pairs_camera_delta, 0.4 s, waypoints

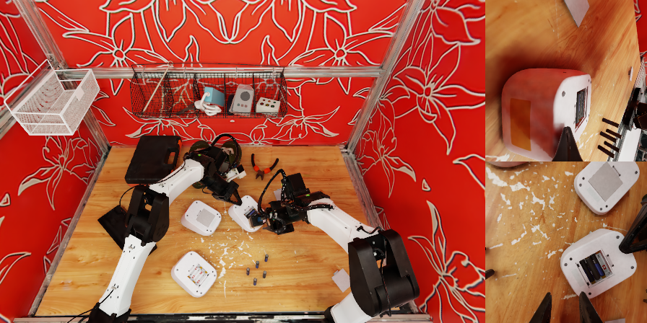R 75 207 851, -57 42 71, -24 -91 34, 25. L -14 152 946, 67 63 38, 55 -8 -83, 0. Camera 873, 0 -67 -75

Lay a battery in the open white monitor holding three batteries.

R: position x=+3 y=+30 z=-41 rotation rx=-9.7 ry=-10.8 rz=+19.8 grip=+1 | L: position x=-8 y=+14 z=+16 rotation rx=-0.5 ry=-2.9 rz=+2.1
